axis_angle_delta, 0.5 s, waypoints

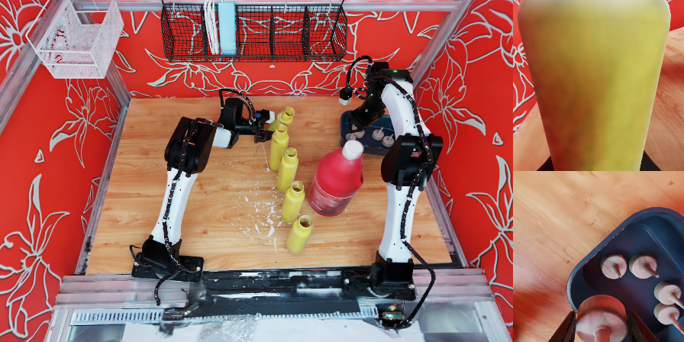R 497 -264 116, 17 8 -98, 67 -74 5, 42. L 499 3 78, 16 -98 -13, -95 -12 -30, 49. Camera -165 44 871, 51 3 -86, 8 -100 1

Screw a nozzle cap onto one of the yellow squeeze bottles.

right position: -2.1 5.2 6.3; rotation: -0.02 -0.37 0.93 18.4; gripper: 3.8
left position: -0.1 -2.7 1.1; rotation: 0.30 -0.94 -0.13 7.5; gripper: 4.6
